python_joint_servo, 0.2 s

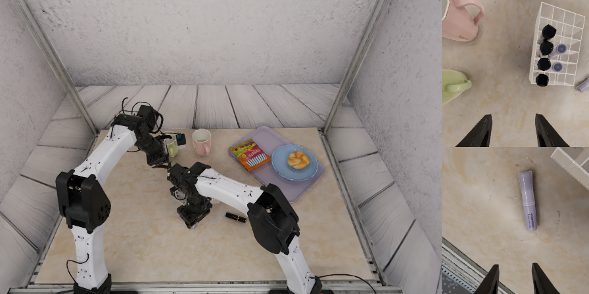R joints 52 121 102 -70 -12 8, 226 38 85, -15 14 -98, 68 -70 -21, 36. L joints -15 120 117 -72 16 58, 433 144 166, 17 -33 -93, -96 -27 -8, 46. Camera -129 -57 884, 66 0 -75, 0 -100 0
right.servo_j([0.909, 2.104, 1.772, -1.224, -0.208, 0.133])
right.gripper.move(0.036)
left.servo_j([-0.259, 2.098, 2.042, -1.255, 0.284, 1.010])
left.gripper.move(0.046)

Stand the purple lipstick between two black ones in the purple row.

right.servo_j([0.960, 2.168, 1.801, -1.110, -0.003, 0.006])
right.gripper.move(0.035)
left.servo_j([-0.260, 2.073, 2.056, -1.282, 0.298, 1.015])
